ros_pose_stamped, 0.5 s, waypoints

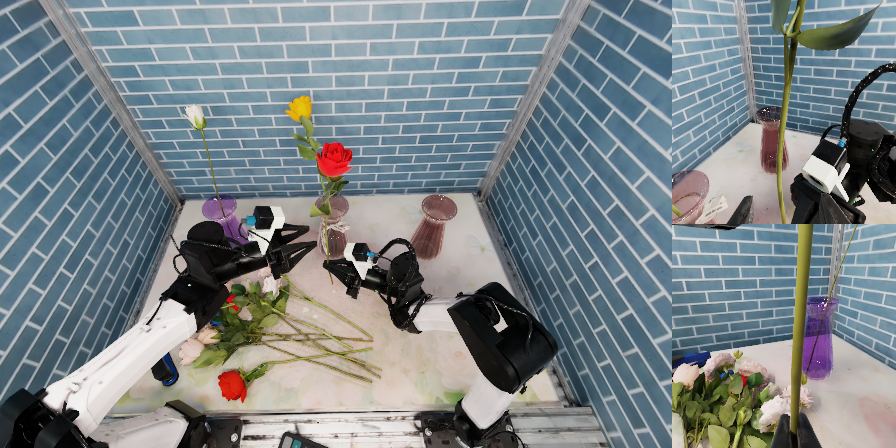R 328 -4 209, 34 94 5, 94 -34 1, 4. L 308 36 351, 39 -92 -3, -92 -39 -2, 38. Camera -60 -25 846, 63 0 -78, -2 -100 -2
right_pose: {position: {x: 0.3277, y: -0.0040, z: 0.2087}, orientation: {x: -0.563, y: -0.399, z: -0.595, w: 0.412}}
right_gripper: {position: 0.0036}
left_pose: {position: {x: 0.3076, y: 0.0357, z: 0.3509}, orientation: {x: 0.593, y: -0.404, z: 0.584, w: 0.378}}
left_gripper: {position: 0.0381}

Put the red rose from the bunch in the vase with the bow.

right_gripper: {position: 0.0000}
left_pose: {position: {x: 0.3301, y: -0.0060, z: 0.3474}, orientation: {x: 0.596, y: -0.398, z: 0.590, w: 0.371}}
left_gripper: {position: 0.0387}
